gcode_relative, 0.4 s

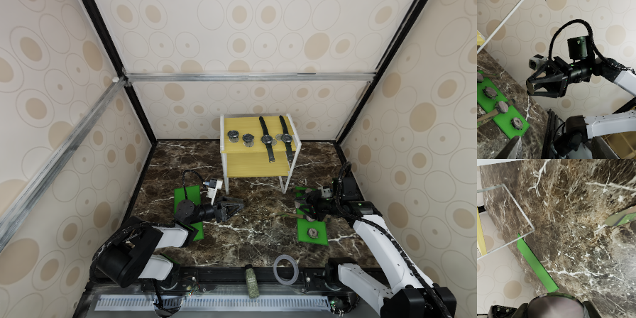R 239 -193 169, 42 62 -66, -53 -42 -73, 39. L 207 44 228, 19 -97 15, -69 -2 73, 53. Camera -119 53 876, 64 0 -77, 0 -100 1

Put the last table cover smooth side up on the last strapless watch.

T1 G91 G1 X-8.0 Y-42.6 Z-34.6 A-15.5 B6.1 C1.4 S35.1
T2 G91 G1 X-0.7 Y7.1 Z-0.8 A-0.1 B0.0 C0.2 S56.1
